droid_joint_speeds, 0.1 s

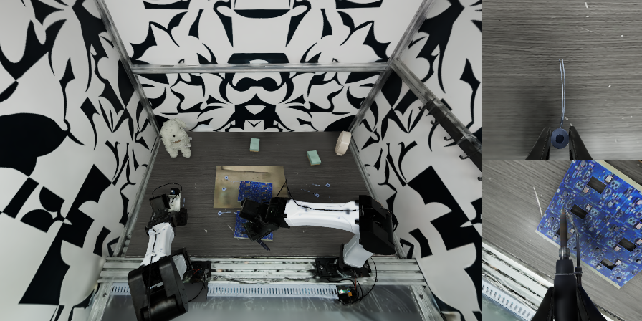R joints 70 98 70 -48 -3 44, 117 38 89, 3 24 -97, 45 -87 -20, 23. L joints 21 58 19 -18 12 18, 229 352 38, 54 -2 -84, -3 -100 1, 16. Camera -131 93 900, 60 -2 -80, -3 -100 0

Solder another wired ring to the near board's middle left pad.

[0.00, 0.00, 0.00, 0.00, 0.00, 0.00, 1.00, -0.01, -0.06, -0.01, -0.16, 0.35, 0.55, 0.86]
